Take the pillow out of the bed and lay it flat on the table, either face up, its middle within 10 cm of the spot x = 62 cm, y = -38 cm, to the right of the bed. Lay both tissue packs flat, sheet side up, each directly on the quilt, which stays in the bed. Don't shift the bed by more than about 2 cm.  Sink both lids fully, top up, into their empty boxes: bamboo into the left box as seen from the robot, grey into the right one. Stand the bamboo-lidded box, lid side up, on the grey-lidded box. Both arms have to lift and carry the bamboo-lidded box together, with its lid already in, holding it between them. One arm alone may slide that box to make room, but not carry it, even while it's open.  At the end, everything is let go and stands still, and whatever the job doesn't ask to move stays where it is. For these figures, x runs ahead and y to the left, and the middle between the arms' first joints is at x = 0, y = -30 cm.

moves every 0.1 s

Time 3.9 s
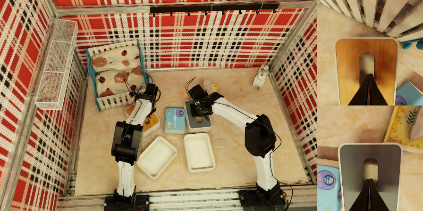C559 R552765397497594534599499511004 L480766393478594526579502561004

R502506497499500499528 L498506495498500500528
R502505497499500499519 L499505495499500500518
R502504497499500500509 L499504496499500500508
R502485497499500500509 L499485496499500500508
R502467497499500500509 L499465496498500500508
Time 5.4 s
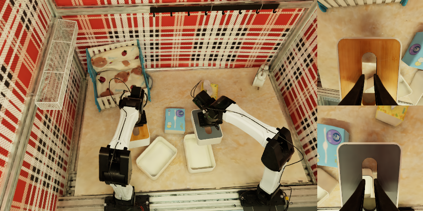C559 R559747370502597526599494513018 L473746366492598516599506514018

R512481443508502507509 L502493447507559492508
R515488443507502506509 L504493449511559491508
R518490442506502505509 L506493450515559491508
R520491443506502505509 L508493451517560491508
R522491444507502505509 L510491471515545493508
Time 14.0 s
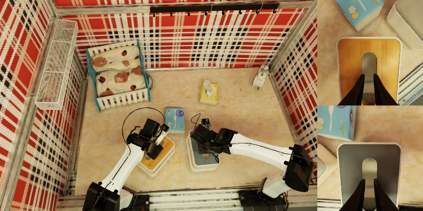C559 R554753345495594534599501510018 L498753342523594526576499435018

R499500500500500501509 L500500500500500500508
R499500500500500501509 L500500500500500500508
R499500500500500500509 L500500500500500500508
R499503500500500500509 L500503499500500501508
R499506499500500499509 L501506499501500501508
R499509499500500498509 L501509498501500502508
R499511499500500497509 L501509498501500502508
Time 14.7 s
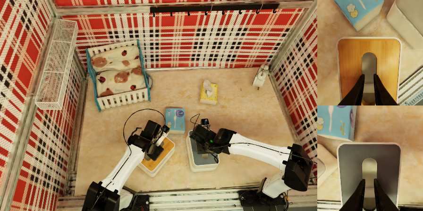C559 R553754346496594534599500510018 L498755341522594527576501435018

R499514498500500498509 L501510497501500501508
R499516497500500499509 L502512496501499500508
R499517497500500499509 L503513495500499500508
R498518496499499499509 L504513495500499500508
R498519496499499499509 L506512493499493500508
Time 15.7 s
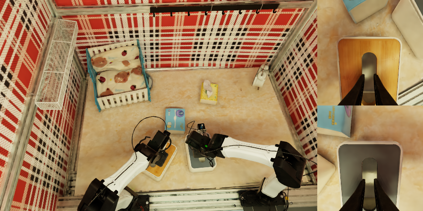C559 R551765345497594535600499510018 L502763337516593532588502452018

R500505496499499500509 L494505502500472500508
R501503496499500500509 L494506502499472501508
R501502496499500500496 L493509502499476501508
R501502496 L493512502499481502508
R501501496 L493510501499487502508
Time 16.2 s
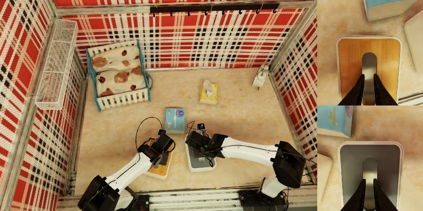C559 R551765346497593536600500510016 L502764338509593536597500476018

R502501496 L493508500499492503508
R502488496 L493506500498495503508
R502478496 L494505499498496503508
R502471496 L494505498498497503508
R503478495 L494504498498497503496
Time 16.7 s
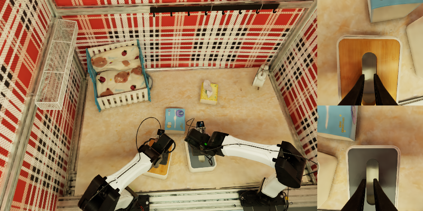C559 R549760347496593536600501509016 L501764338508593537598500480018

R506487493 L495504498498498503500
R508494492498499498500 L495503498498498504500
R507496493 L494503498498499504500
R505495494 L494497498497499504500
R504495495 L494492498497499504500
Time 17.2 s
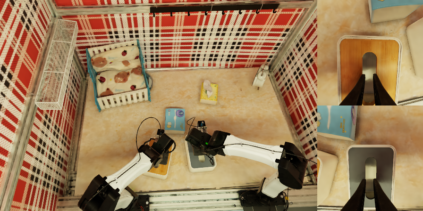C559 R551758345497593536600499510016 L501764339507593537598500481016

R502497497 L494488498497499504500
R501500498 L494488498498499504500
R500502499 L493490496497499504500
R500502499 L492491495497499504500
L493490496497499504500
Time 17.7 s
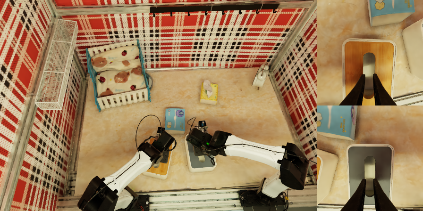C559 R551757345497593535600499510016 L502760339507593537598500481016

L493490496498499504500
L494492496498499504500
R500502499 L493495496498499503500
L494498497497499503500
L494499497498499503500
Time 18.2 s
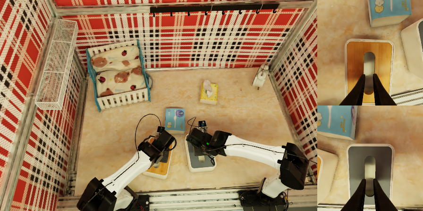C559 R551757345497594535600500510016 L501758339507593537598500481016

L494499497498499503500
L494499498498499503500
L495499498498500503500
L496499499
L497501499
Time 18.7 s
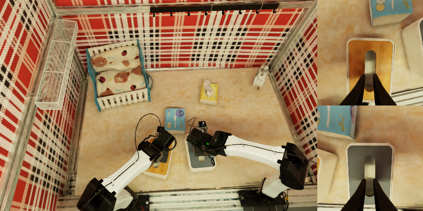C559 R551757345497594535599499510016 L501757338505593535598501481016

L498502500
hold
hold
hold
hold
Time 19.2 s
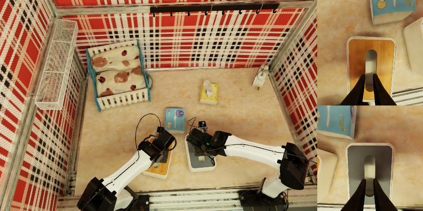C559 R551757345497594535599499510016 L500758338504594535598502481016

hold
hold
hold
R506494528494502504500 L519495524502501494500
R512489555487504509500 L538490548503503488500
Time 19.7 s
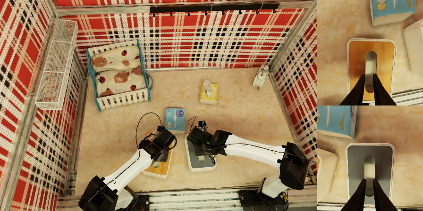C559 R552757348496595532600501509016 L502757341505594534598502481016

R518486580485505514500 L554488568505505482500
R518490585485502517500 L562487574507507479500
R518499574486496519494 L564488574508510478495
R519504570488494521494 L564489574509511477495
R523506569492494523495 L563491575510512477495
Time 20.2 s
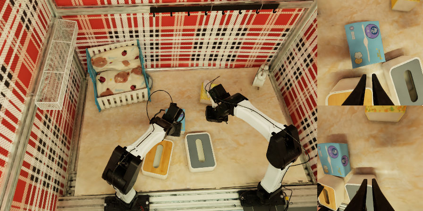C559 R565753384478596519597523495009 L521755371525588540596484476011

R526506571496495524500 L562492576510512477500
R530507569500496525500 L561493577511513478500
R533509569503496525500 L560494578513513478500
R537512567507497524494 L558497577514514478500
R540513569511497524494 L556499577515515479500
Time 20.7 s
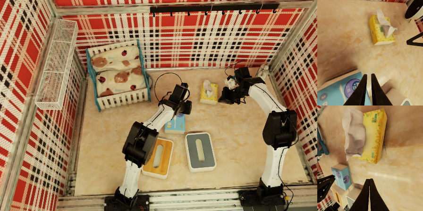C559 R584758412454587521587548492000 L541757404548575546587467463008

R523509547509497518500 L554502577517516479492
R506503527507496512500 L552504576518517480492
R492497510505495508500 L537500548513514485500
R485495506504495506500 L524496521509510490500
R489496506503496505500 L514491500504508493500
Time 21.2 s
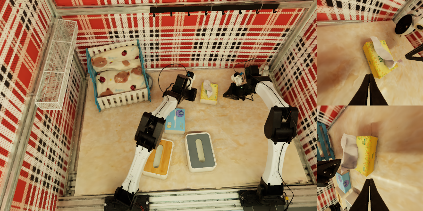C559 R590760420446580525582557494000 L553763427563560549577461450000

R492497506503497504500 L513486498504506494500
R494499506502498503500 L511488498504506495500
R496503504 L510489498504505496500
R498505501 L509491499503504496500
R499504500 L506493499502502497500
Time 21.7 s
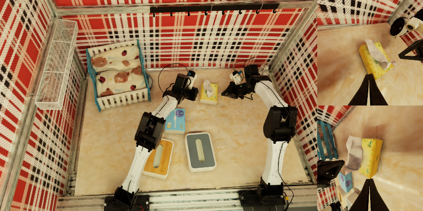C559 R588759421442578525580560498000 L555760427567556548573459445000

L504496499
L501498499
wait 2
L499502499
L499501499
L499502499
L499501499
L499502499
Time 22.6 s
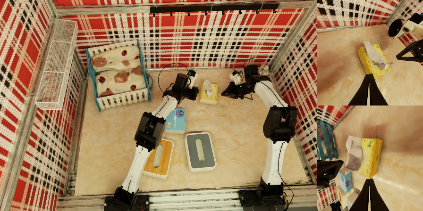C559 R588759421442578525580560498000 L556759427569554549572459444000

hold
hold
hold
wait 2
R501515500 L500513500
R501529500500499499500 L501527499
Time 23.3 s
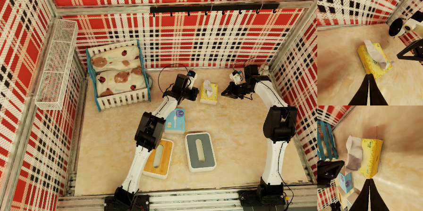C559 R588760422442578526580560498000 L556761427568555548572458445000

R501545499 L501542500
R501556498 L502551501
R500541499 L503543503
R500521502 L502536501
R498502504504500500500 L503522501
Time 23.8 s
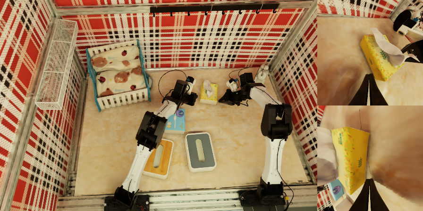C559 R588775421442578523580560497000 L555771426568555548572458445000

R498496503504500500500 L504512502
R497496500 L506510501
R496496499 L508510500
R490496499 L515510499
R485496500 L521510498
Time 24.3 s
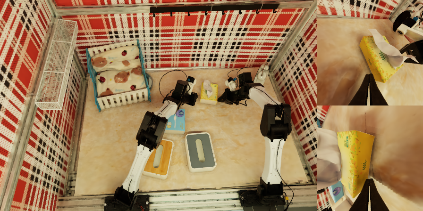C559 R586775422442578524580560499000 L557770426568554549572459445000

R481495502 L525510498
R481495503 L525513497
R488495504 L518516497
R489495503 L516516494
R490494502 L516515492498502501500
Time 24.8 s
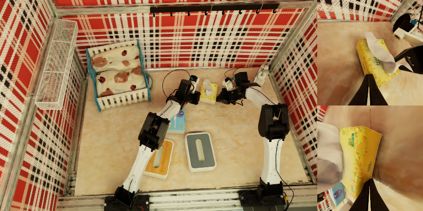C559 R582775422444579524581558497000 L560769428567553552574460446000

R491494502 L516514492498503501500
R492490502 L515510492498503501500
R493485501 L514505492498503500500
R494476502 L512496492498504500500
R495468503502498502500 L511487493498504500500
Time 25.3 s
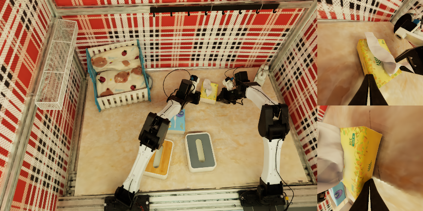C559 R583773422445580524582558495000 L560769428566554552575460447000

R495460504502498502500 L511478495498504500500
R496458504503498503500 L510472495498504499500
R496458503503498503500 L510468495499504499500
R497458502502498503500 L509466494499505499500
R498456502502498503500 L508462494499505499500
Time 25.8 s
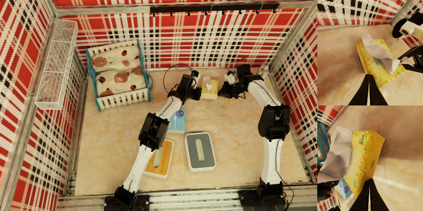C559 R583761424446580524582557495000 L560762430564556552576460449000

R498456503503497503500 L508458495500505498500
R499462501502497503500 L508458494500505498500
R500468499500498503500 L508459494500505498500
R500483497498498503500 L508468493500505498500
R500494495497498503500 L508477493500506498500
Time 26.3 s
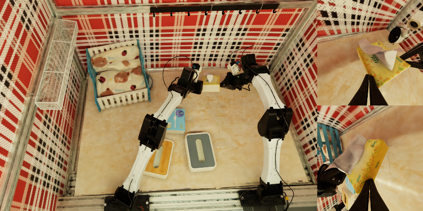C559 R583746427445579528582557499000 L560750431564556552576460449000

R500503494496498503500 L508488492500506498500
R500506494497498503500 L508490493500506498500
R500503497498499503500 L509490494502506498500
R500500498499499503500 L509488495502505497500
R500501498 L509490496502505497500
